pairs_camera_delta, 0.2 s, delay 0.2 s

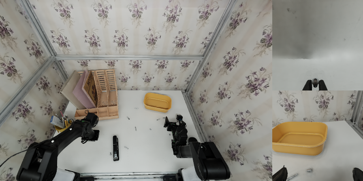R 268 207 857, 6 -58 81, 99 11 1, 88. L -293 337 818, -2 62 79, 100 3 0, 8. Camera 883, 2 -68 -73

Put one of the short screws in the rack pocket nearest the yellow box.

R: position x=+0 y=+0 z=+0 | L: position x=+3 y=-7 z=+0 rotation rx=-0.2 ry=-0.1 rz=+0.1 grip=-4
